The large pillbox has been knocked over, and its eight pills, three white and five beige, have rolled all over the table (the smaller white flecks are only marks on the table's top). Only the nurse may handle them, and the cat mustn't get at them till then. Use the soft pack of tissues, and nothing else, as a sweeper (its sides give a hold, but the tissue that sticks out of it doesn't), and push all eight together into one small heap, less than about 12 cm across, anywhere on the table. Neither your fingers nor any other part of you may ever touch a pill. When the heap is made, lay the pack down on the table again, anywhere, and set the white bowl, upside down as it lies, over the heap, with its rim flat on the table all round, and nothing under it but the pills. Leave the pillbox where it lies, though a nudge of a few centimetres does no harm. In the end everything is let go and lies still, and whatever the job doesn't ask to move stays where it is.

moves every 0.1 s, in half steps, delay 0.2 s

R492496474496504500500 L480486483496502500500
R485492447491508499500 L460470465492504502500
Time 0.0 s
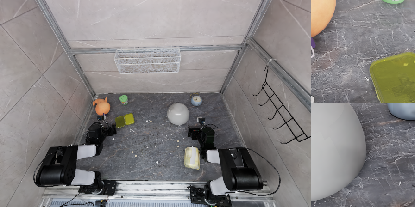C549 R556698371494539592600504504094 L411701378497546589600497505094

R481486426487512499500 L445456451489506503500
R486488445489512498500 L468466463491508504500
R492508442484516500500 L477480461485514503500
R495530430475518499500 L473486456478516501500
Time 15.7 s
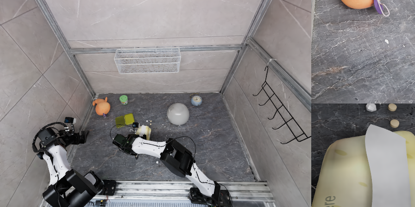C549 R463705358513566574599491490066 L381678352503563577600502495094

R388488481504442514490
R385486479504442514490
R383482478503440515490
R381480477503440515490
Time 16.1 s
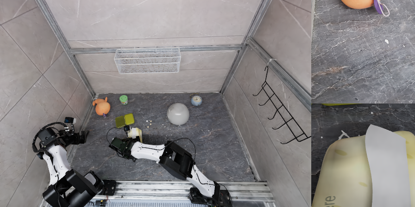C549 R449706353493567574598492516066 L381678352503563577600502495094

R381482474503440515490
R379484473503440515490
R376486471503438515490
R370488472502438517490
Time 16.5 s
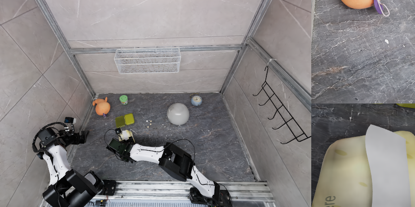C549 R436705347473569567591495541066 L381678352503563577600502495094

R368498471501438514490
R378530470500440512490
R385554467501442510490
R403560471501450510490
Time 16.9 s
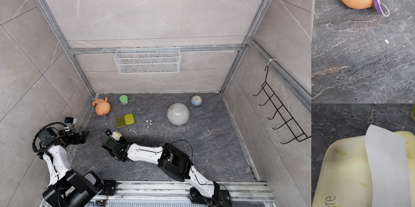C549 R421702342454568557577499563066 L381678352503563577600502495094

R426564480501464510490
R443560490502476513490
R454544510504498516490
R466546522504514514490
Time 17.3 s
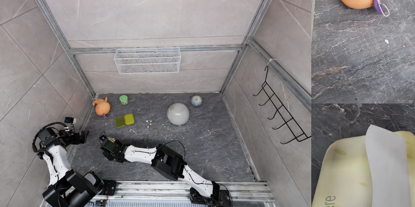C549 R413711337446571546564500577066 L381678352503563577600502495094

R479542532503528511490
R488540540500538507490
R502538543500544504490
R511536548499550502490
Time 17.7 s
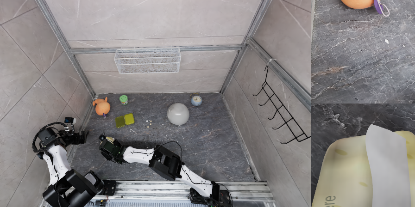C549 R410712339445567551569501573066 L381678352503563577600502495094

R526534550499550502490
R532534551500552500490
R553532552502540501490
R567532556502530501490
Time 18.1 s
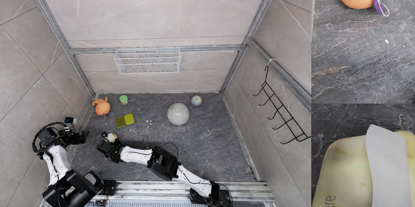C549 R412712346457566561583502556066 L381678352503563577600502495094

R557532545502518501490
R571526549499512502490
R577522555498508503490
R562520544
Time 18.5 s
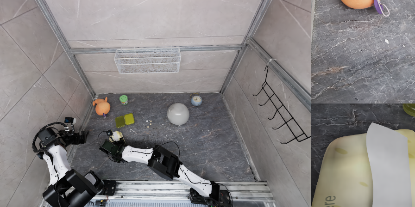C549 R420713351466565568589500545066 L381678352503563577600502495094

R559520546
R556518542
R546518532498494503490
R552518538
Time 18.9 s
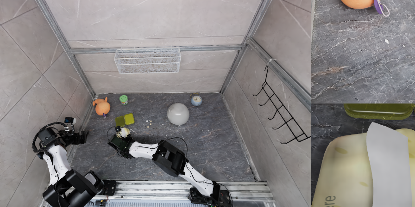C549 R432713357469566569592500540066 L381678352503563577600502495094

R556518542500494504490
R546516532500494504490
R555516537500494504490
R557516541500492504490
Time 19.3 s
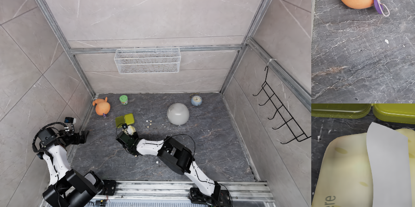C549 R442713361470566569592501540066 L381678352503563577600502495094

R546516532498492503490
R553516536499492502490
R557516538501490503490
R547516527501490503490
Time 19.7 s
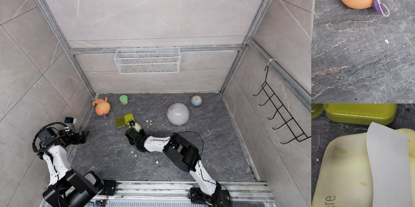C549 R452713366469566569592501540066 L381678352503563577600502495094

R545516531500492504490
R540514531500492504490
R537514524500492504490
R534514525499492502490
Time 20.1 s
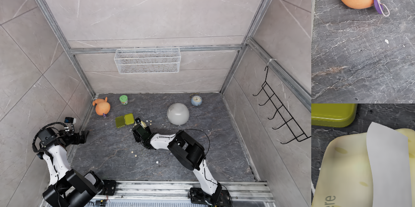C549 R461713370469566568591501541066 L381678352503563577600502495094

R512506514499494502490
R492496505501494503490
R469458489501494503490
R452422483500494504490
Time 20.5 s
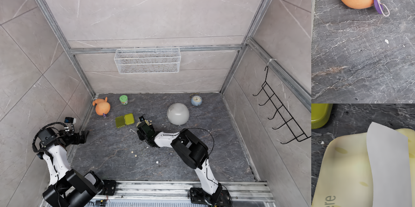C549 R466713373468566568591501541066 L381678352503563577600502495094

R452424488501494505490
R458432501506496510490
R477456512508500510490
R487476518507502509490
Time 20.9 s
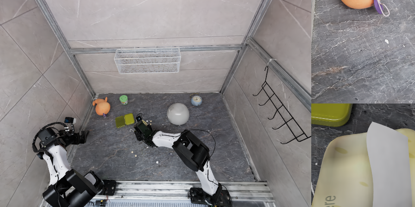C549 R462708369468569565590500544066 L381678352503563577600502495094

R486478520507502509490
R481474521507500511490
R481474521507500511490
R484480519508500510490
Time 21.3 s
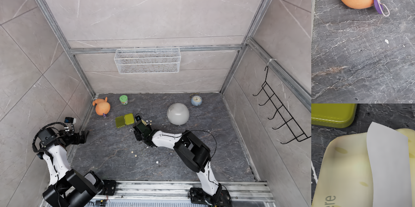C549 R462707368469570565590500544066 L381678352503563577600502495094

R488490512505500508490
R494500506
R496504502
R498508499
